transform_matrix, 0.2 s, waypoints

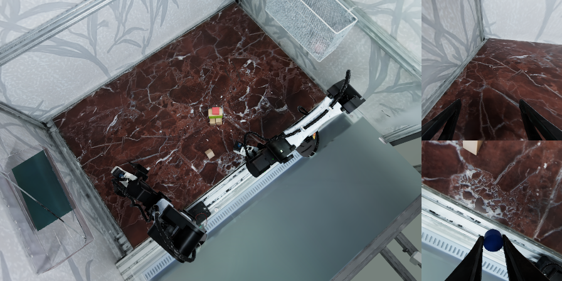R 39 -60 60, 22 18 -96, 48 -87 -6, 29. L 312 395 70, 88 26 -40, 29 -96 0, 92. Camera -10 188 1064, 21 -16 -96, -60 -80 0
right matrix: 0.849 0.481 0.217 0.039 0.449 -0.875 0.182 -0.060 0.277 -0.057 -0.959 0.060; gripper: 0.029
left matrix: 0.380 0.285 0.880 0.312 0.110 -0.958 0.264 0.395 0.919 -0.003 -0.395 0.070; gripper: 0.092

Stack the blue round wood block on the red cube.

right matrix: 0.849 0.483 0.216 0.081 0.456 -0.875 0.165 -0.063 0.269 -0.042 -0.962 0.098; gripper: 0.018
left matrix: 0.379 0.285 0.880 0.312 0.110 -0.958 0.263 0.395 0.919 -0.004 -0.395 0.070
